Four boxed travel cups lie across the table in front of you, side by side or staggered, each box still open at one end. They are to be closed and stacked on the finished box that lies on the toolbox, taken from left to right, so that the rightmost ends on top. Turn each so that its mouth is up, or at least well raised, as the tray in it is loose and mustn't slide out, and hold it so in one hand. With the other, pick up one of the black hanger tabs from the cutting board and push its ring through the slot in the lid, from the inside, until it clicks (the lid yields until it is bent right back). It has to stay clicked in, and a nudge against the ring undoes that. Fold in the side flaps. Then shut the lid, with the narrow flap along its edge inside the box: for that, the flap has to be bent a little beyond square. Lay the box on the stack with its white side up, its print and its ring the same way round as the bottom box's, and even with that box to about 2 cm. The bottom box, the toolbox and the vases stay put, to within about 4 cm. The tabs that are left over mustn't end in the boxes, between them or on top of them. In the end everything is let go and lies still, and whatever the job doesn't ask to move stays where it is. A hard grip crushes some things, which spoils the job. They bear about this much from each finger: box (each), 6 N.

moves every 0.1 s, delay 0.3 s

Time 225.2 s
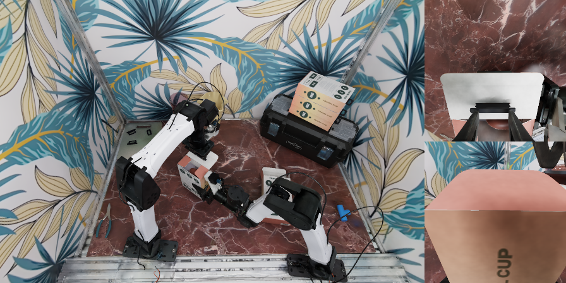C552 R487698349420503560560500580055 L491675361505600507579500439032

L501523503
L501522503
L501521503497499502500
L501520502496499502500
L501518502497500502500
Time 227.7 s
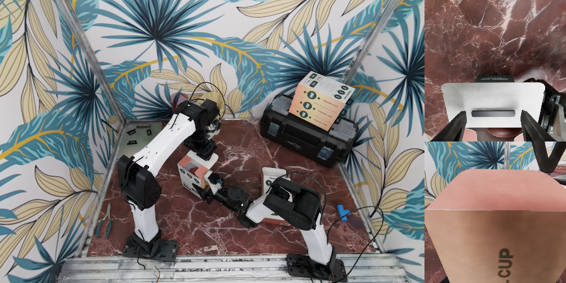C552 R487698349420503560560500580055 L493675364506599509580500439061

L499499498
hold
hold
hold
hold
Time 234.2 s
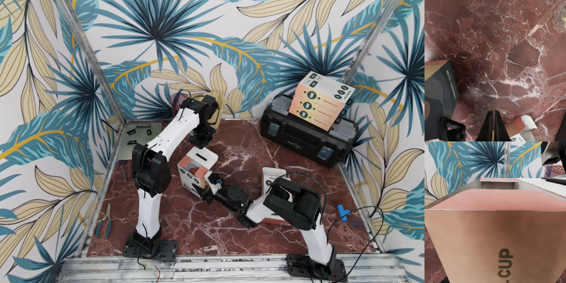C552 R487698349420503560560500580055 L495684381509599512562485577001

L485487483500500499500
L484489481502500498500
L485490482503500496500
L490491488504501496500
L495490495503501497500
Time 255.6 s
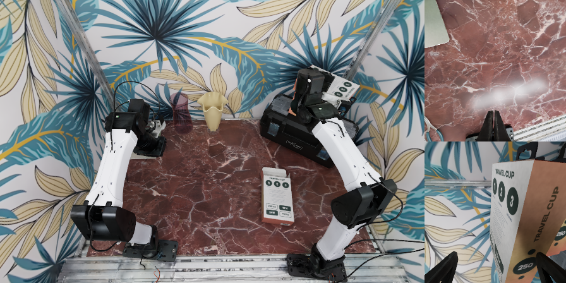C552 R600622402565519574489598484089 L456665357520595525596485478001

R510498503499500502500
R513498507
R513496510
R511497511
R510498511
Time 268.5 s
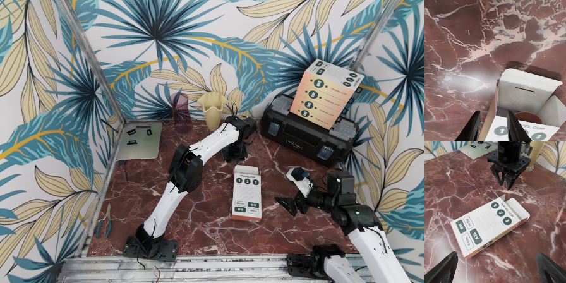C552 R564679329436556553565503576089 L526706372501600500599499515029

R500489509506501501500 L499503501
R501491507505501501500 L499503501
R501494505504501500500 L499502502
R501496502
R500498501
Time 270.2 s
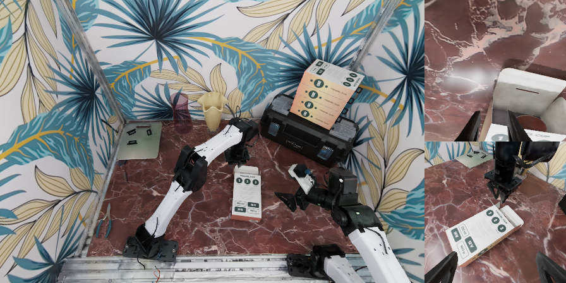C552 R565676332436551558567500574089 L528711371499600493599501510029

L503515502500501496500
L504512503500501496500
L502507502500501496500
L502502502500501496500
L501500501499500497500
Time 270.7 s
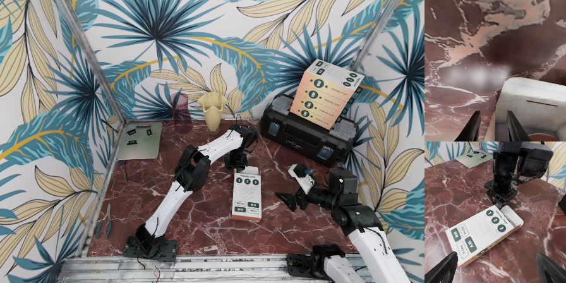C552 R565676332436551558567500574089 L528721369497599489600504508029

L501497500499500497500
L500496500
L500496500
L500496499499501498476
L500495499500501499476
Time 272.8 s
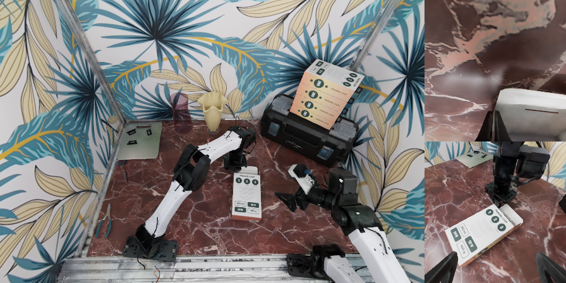C552 R565676332436551558567500574089 L528723369499599488600501507002

L502499501
L502499501
L502499501
L502499501
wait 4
L500500500500500496500
L500499500500500493500
L500497499501500489500
L501495501502500486500
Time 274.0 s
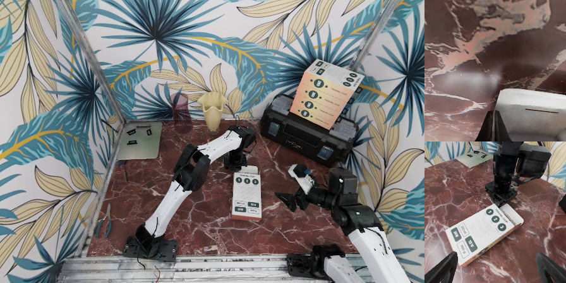C552 R565676332436551558567500574089 L528722369500599489600501507002

L502489502505501484500
L504483504507502483500
L503474504512503482500
L503468504515504480500
L500464504519504480500
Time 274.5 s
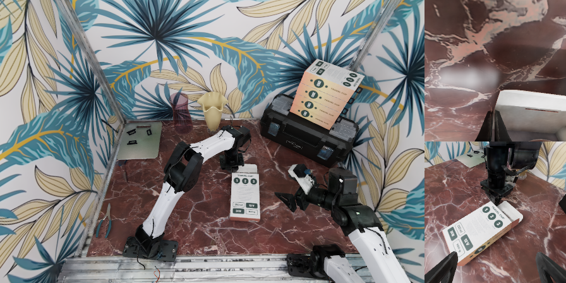C552 R565676332436551558567500574089 L526718368511599491599489507002

L501461506522504480500
L500461508523503481500
L501461510524503481500
L499463511525502481500
L497463511525501481500
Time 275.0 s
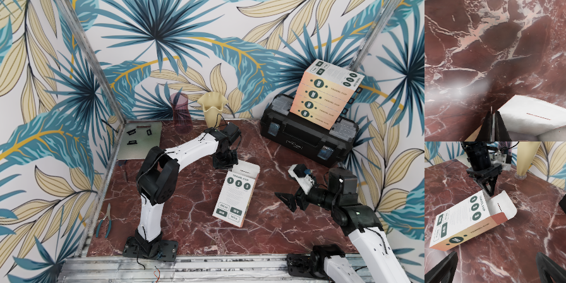C552 R565676332436551558567500574089 L522703365532594508595468500002

L494462511526500481500
L493459512527499481500
L491458511527498481500
L490458510527497481500
L488457510527496481500
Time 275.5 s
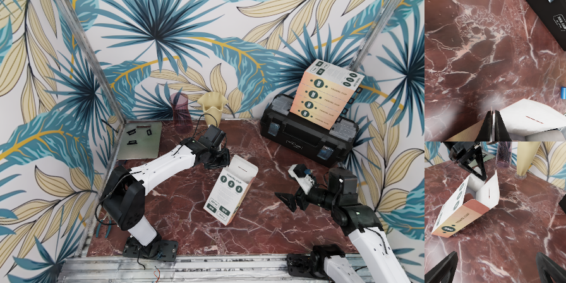C552 R565676332436551558567500574089 L517687362551580531586451487002

L487455510528495480500
L485453510529494481500
L484452509529493482500
L481452508529492483500
L478451508530490484500
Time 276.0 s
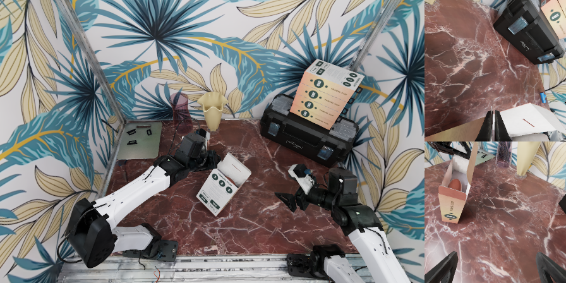C552 R565676332436551558567500574089 L509674359564558551575439476002

L477452508529489485500
L478452506529489485500
L480455507526490486500
L482459507523490488500
L486467509520492490500
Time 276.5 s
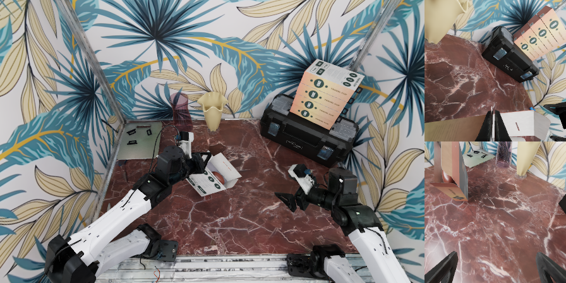C552 R565676332436551558567500574089 L500661356566531568567435464002

L489475509517493492500
L491490510514495494500
L493499509512496496500
L494507508511497497500
L495510507511499498500
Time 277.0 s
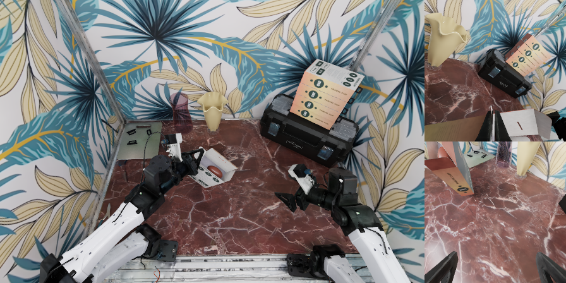C552 R565676332436551558567500574089 L494655355563513577565436458002

R487495500501499502500 L494509507512499498500
R474490500503498504500 L495506507513500498500
R456484503506498507500 L494496507514501500500
R447481509508500510500 L491498508513502504500
R443484514508503511500 L486501511512502509500
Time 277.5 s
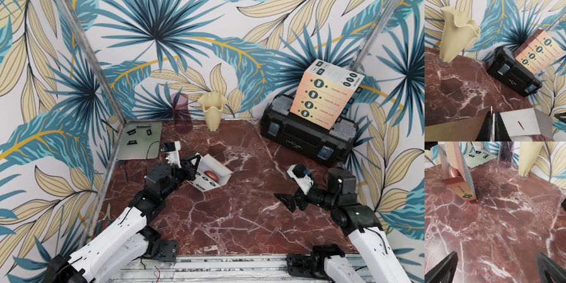C552 R562675331434551555565501576089 L490666356560514579567438459002

R443488520508506512500 L483503512513503513500
R456489526507509511500 L481505514514505518500
R468487528507510510500 L479507515515506522500
R477486530507510508500 L480508516517507525500
R480485528507508507500 L482509516518508527500
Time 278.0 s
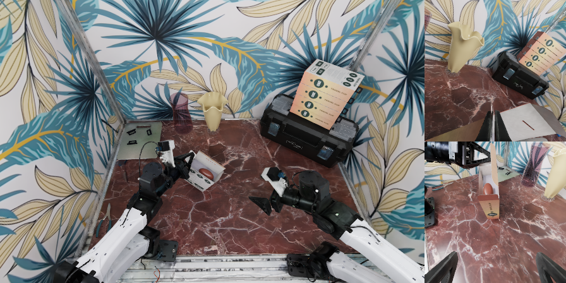C552 R537672328423542548553501585089 L483667360559510580572449454002

R478485526506506506500 L487509515518509525500
R478482527505506506500 L490508513518508524500
R478481527505505506500 L494506510516508520500
R478483527505505505500 L496505509514507517500
R478486526504504504500 L499502506510506511500
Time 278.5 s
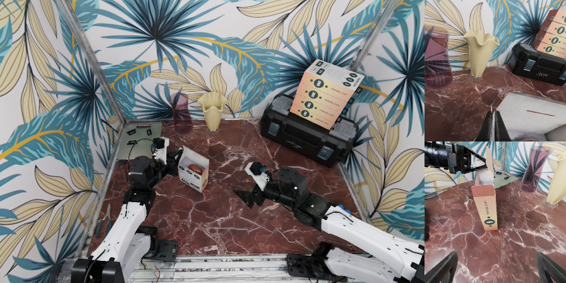C552 R526674335424539551556502583089 L472672366556516581582478448002

R478488524504504504500 L501500504507505507500
R486488518504504504500 L500500504505502504500
R493489513504504504500 L500500505504501502500
R498489509503504504500 L500501505503501501500
R499490508503504503500 L500500505503500501500
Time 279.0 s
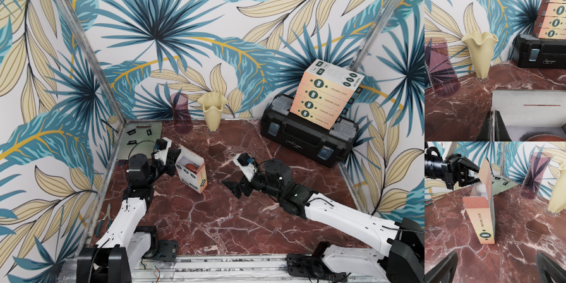C552 R517673343424538552557501582089 L471674368558517579581496441002

R499491508503504503500 L499499504503500501500
R499491508503503503500 L498500503
R499493507502503503500 L498500502
R500495504 L498500501
R501498502
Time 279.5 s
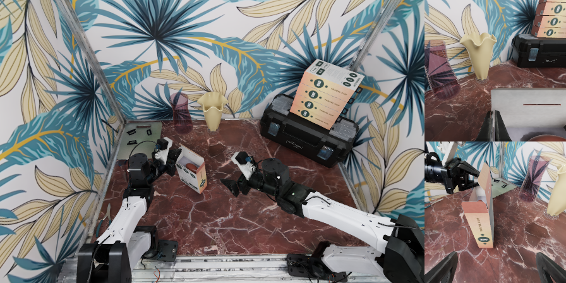C552 R516671344424536554558501581089 L471674369560516579580499440002

hold
hold
hold
hold
hold
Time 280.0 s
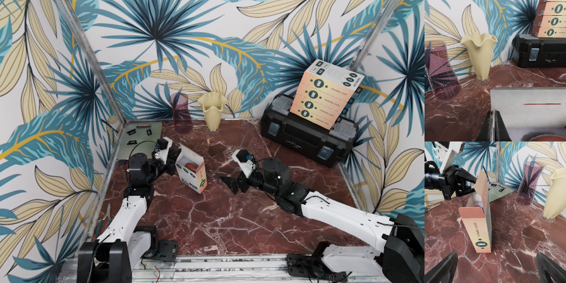C552 R516669346424533557560501580089 L471674369559516579580499440002

hold
hold
hold
hold
hold
R491501504
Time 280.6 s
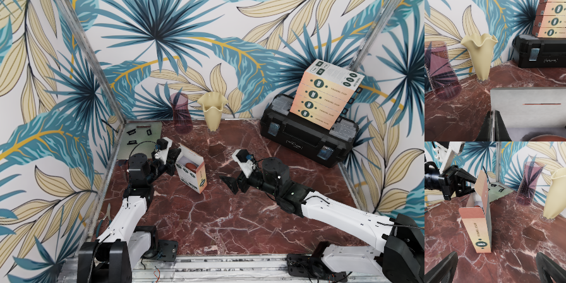C552 R516670346424533557560501580089 L471674369559515579580499440002

R483500509500500499500
R473498514
R469494517502500499500
R470492518
R472492519
R475494518
R477495517
R479496516
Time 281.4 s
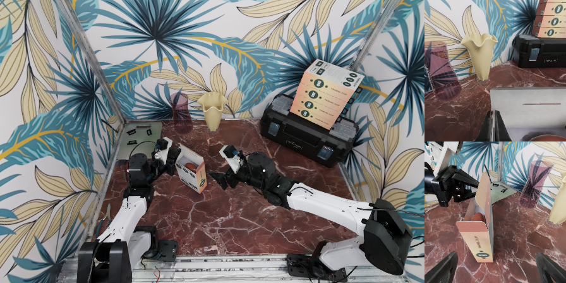C552 R506670351424535555559500581089 L471674369559515579580499440002

R479497516
R481500515
R484503513
R487507510
R488508509
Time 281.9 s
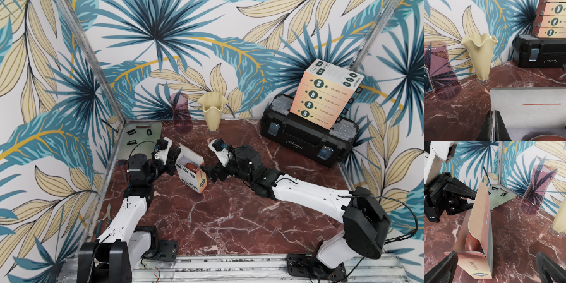C552 R497670357425535556559500580089 L471674369559515579580499440002

R488509509
R488509508
R491505506
R494501504
R499493494
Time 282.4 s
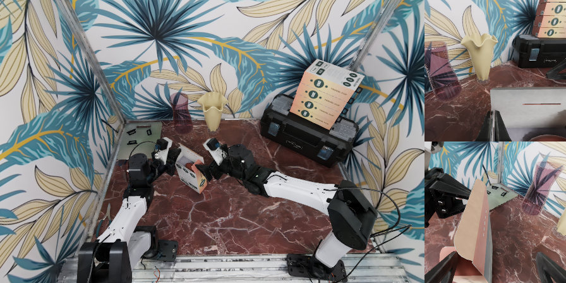C552 R493674360425535556559499580089 L471674369559515579580499440002

R502490484
R506489476 L500500499497500502522
R510487471 L499499498494500504522
R507498476502502503500 L497498496489500508513
R503512482503502505500 L497496495486500511500
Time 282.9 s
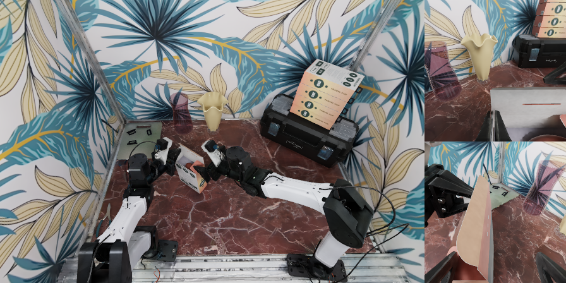C552 R492675358425535556559499581089 L471674369559515579580499440006

R496530489504502507500 L496500493483500513500
R491536495505502510500 L495508490480500514500
R485533504507502513500 L496514488479501512500
R483528509509502514500 L497515488481501511500
R482519513511502516500 L499515491485501508500
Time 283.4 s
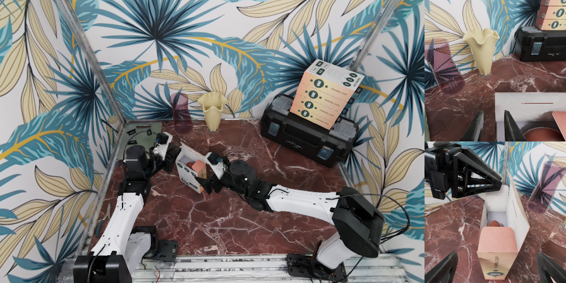C552 R493679349423530556559499581089 L469669368556528578581501441023

R482514514512501517500 L501513493490501505500
R483512513512501517500 L502509495493502503500
R484509513511501516500 L502504498496502502500
R488495510509501514500 L503501499498502501500
R494485507507501511500 L503498500
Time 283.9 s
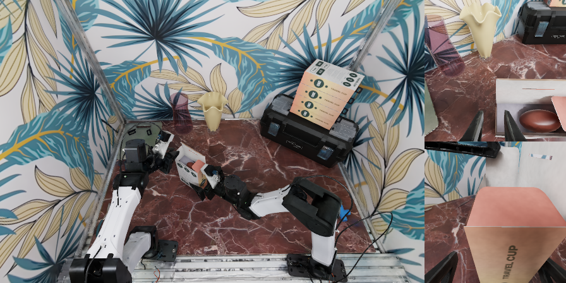C552 R486697352421519558560500580089 L467672366552546573582500442023

R498482504505500508500 L503497501
R499487503504500505500 L502498501
R499494503502500503500
R500497502
R500500502
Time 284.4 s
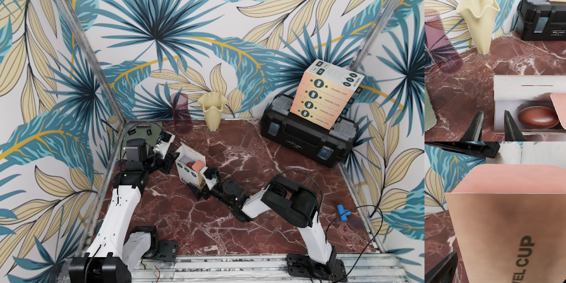C552 R483699354420505560560500580089 L468673365552548571581499441023

R500503501
R500504501
R500504500
R500503500
hold
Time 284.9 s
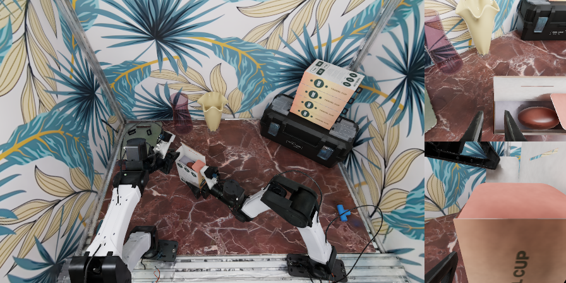C552 R483697354420502560560501580089 L468673365552548571581499441023

hold
hold
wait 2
R500500500500500500465
R500500500500500499465
R500500500500500499482
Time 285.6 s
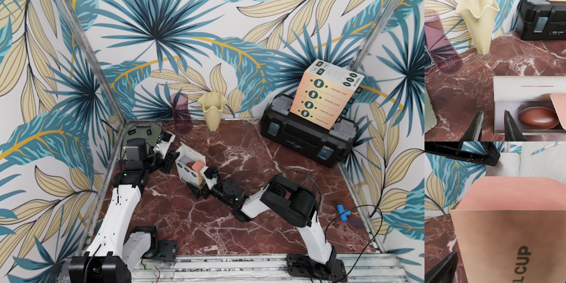C552 R483698354420502560560501580089 L468673365552548571581499441023

hold
hold
hold
L506500498500502500500
L511500496500504500500
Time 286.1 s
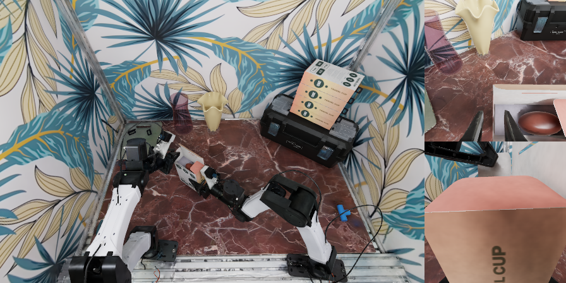C552 R483698355420502560560501580057 L468673365552548570581499441023

L515500494500506500500
L516500494500506500500
L514503494499505500500
L512505495498504501500
L507510496497503501500
L505514496496502501500
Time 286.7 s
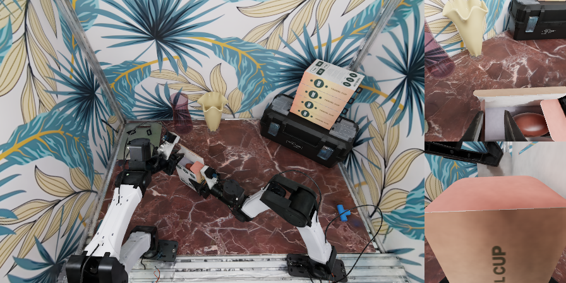C552 R483698355420502560560501580057 L473672363557548567576499436023

L501512497496500501500
L501511497497500501500
L499510498
L499510498
L499510498
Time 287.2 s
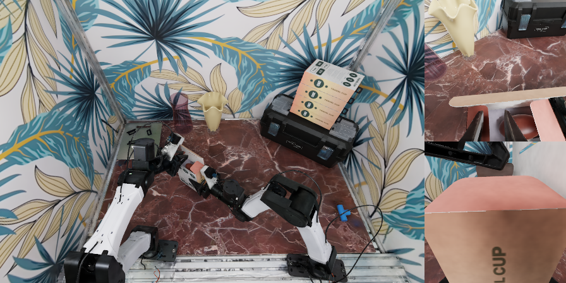C552 R483698355420503560560501580057 L476674362560549564574498432023

L499509498
L498508498
L498505499
L498504499
L498502500
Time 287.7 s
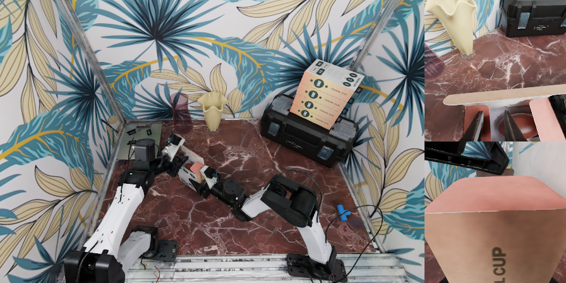C552 R483698355420503560560501580057 L476675362560550563573497432023

hold
hold
hold
hold
hold
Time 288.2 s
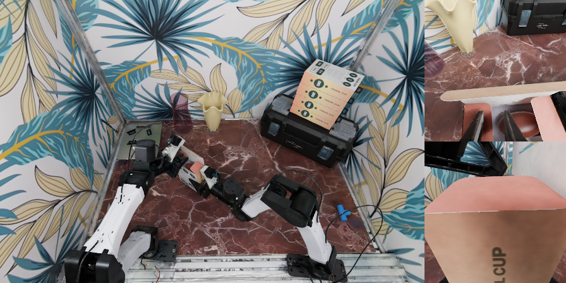C552 R483698355420503560560501580056 L476676362559551562574497433023

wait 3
L498494499501497500500
L495489498502494500500
L494484499503492500500
L496481501503491500500
L501482508502492500500
L505482514501494499500
L507482519502496499500
